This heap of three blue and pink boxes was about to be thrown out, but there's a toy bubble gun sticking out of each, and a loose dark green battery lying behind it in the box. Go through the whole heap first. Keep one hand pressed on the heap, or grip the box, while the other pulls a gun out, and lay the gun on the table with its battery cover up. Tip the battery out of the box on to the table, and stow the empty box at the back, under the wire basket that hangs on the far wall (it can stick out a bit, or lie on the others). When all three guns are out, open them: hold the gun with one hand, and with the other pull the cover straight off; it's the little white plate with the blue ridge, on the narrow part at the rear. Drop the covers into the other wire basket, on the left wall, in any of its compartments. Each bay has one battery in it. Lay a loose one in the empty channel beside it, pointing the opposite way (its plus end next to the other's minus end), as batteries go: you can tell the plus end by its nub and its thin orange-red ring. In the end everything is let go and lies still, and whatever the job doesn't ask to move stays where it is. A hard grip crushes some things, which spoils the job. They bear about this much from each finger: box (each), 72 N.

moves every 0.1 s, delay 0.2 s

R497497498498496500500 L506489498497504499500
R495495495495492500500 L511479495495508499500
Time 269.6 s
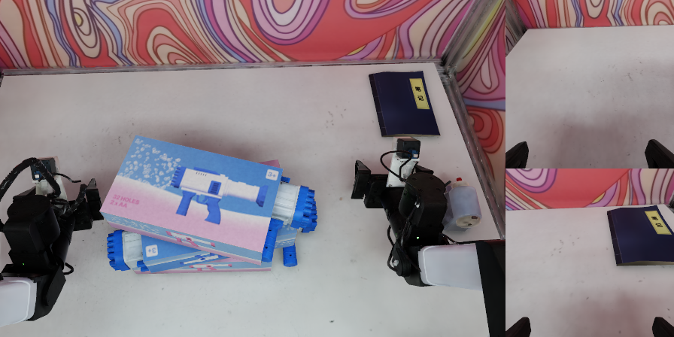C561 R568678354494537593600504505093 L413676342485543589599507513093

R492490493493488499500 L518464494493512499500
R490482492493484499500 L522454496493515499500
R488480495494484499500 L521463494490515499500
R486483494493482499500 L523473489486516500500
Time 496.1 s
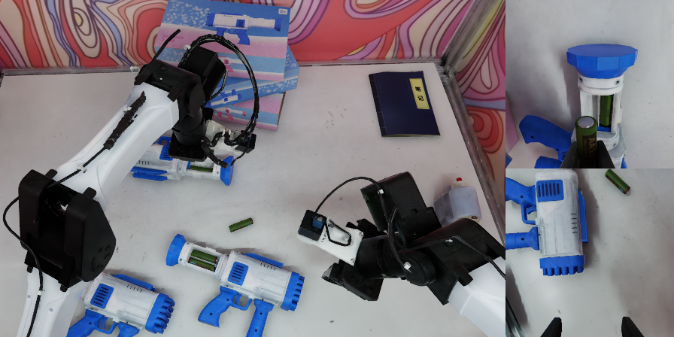C561 R534666299457589515538503592045 L479677361503599515483515403013

L504518504
L503516504
L502513502
L501505501
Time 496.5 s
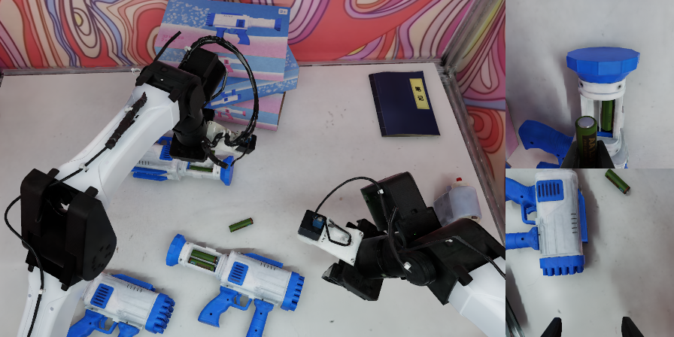C561 R534666299457589515538503592045 L479680361504599514482514403013

L502499500
L501497501
L500497500
L500497500
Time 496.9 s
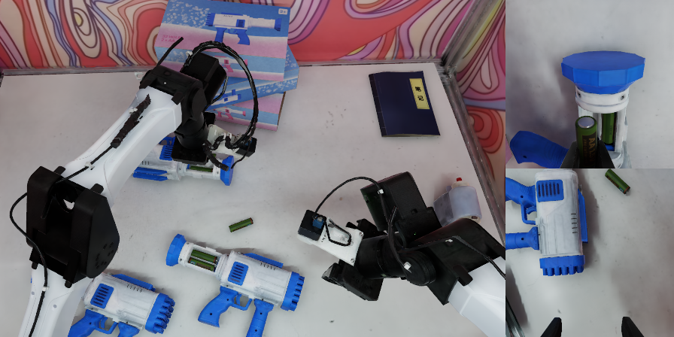C561 R534666299457589515538503592045 L479683362505599512482513403013

L500497500
L500497500
L500497500
L500497500
L500497500
L500497500
L500497500
L500497500
L500498500
L500498500
L500498500
L500498500
L499501502
L497505503
L497505503
L497504503
L497504503
L498505502
L498505502
L499505502
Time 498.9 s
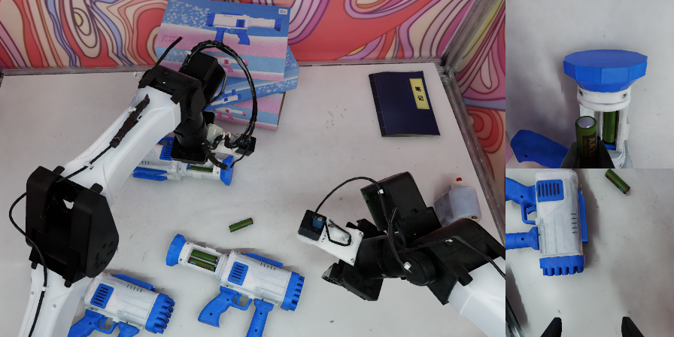C561 R534666299457589515538503592045 L479683362505599513482513403013

L499505501
L498508500
L499511499
L499510499
L501507501
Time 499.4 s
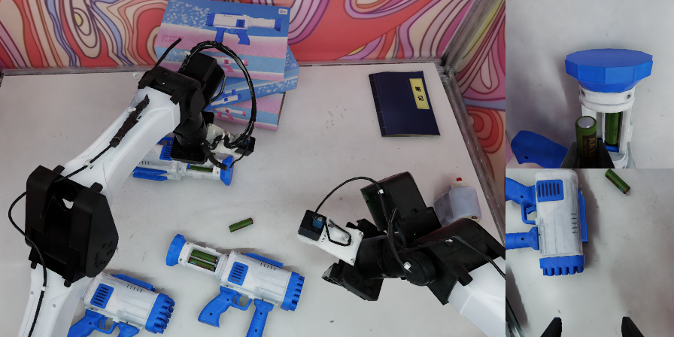C561 R534666299457589515538503592045 L479684362505599513482513403013

L501506501
L501505501
L500505500
L501502501
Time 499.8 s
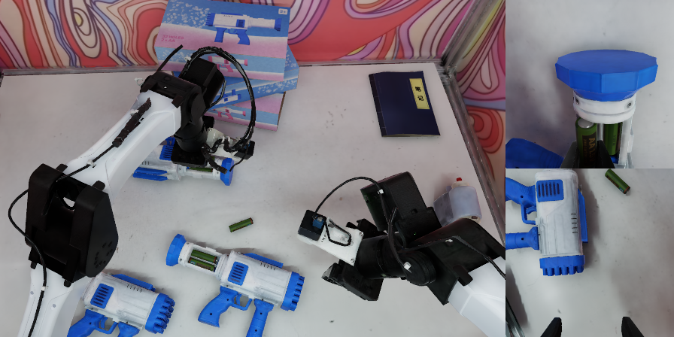C561 R534666299457589515538503592045 L479687362505599512482513402013

hold
L500499500500499500514
L500499500500499500509
L500499499500499500507
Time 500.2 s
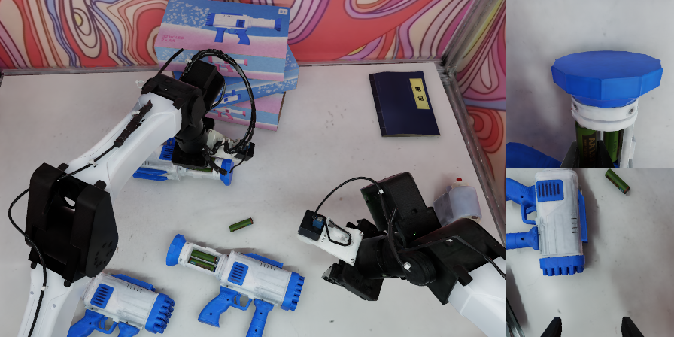C561 R534666299457589515538503592045 L479688362505599513482513403014

hold
hold
hold
hold
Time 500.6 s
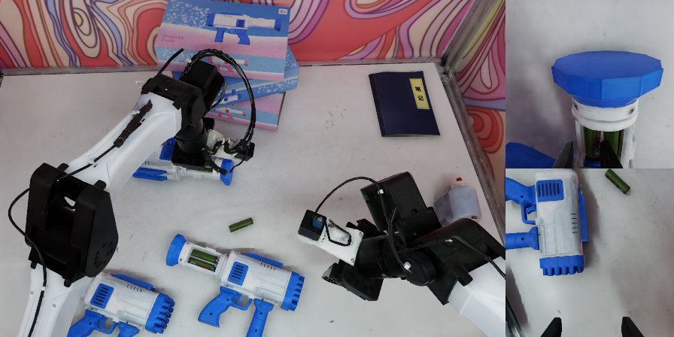C561 R534666299457589515538503592045 L479688362505599512482513403022

hold
hold
hold
hold
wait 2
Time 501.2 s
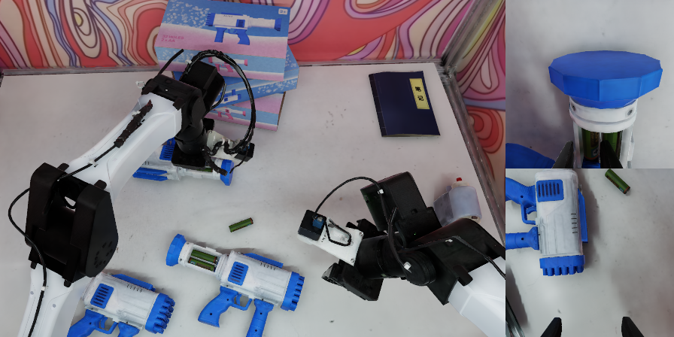C561 R534666299457589515538503592045 L479688362504599512483513402022

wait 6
L500483500
L501468499
L506465486499493501500
L511471472497487502500
L507488469494487503500
L511497462492485503500
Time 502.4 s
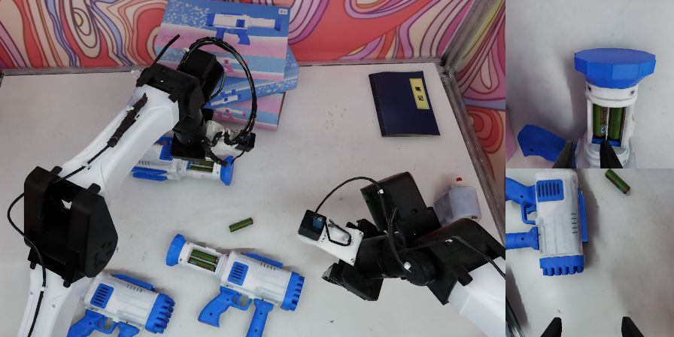C561 R534666299457589515538503592045 L479680362505599515486515402022

L511502460492482502500
L506504467493484502500
L507501467494481502518
L511498466495480501518
